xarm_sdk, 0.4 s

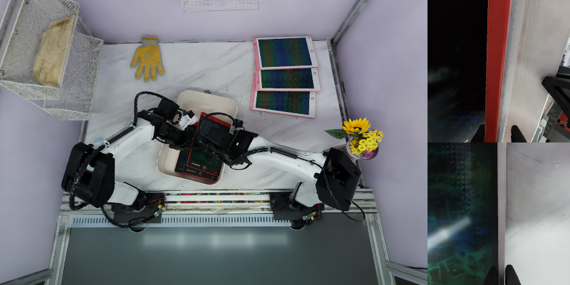R 176 -39 82, 23 9 -97, -24 -96 -14, 5. L 198 76 85, -21 -70 -68, -10 -68 73, 20. Camera -45 4 911, 30 1 -95, -1 -100 -1
right.set_servo_cartesian([175.6, -38.8, 82.2, -171.7, -11.3, -15.7])
right.set_gripper_position(43)
left.set_servo_cartesian([198.1, 75.8, 84.6, 133.3, 3.9, -12.8])
left.set_gripper_position(181)

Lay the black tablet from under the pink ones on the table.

right.set_servo_cartesian([176.6, -37.6, 67.3, -172.0, -11.4, -15.6])
right.set_gripper_position(5)
left.set_servo_cartesian([197.1, 68.0, 98.0, 130.0, 2.2, -13.7])
left.set_gripper_position(178)
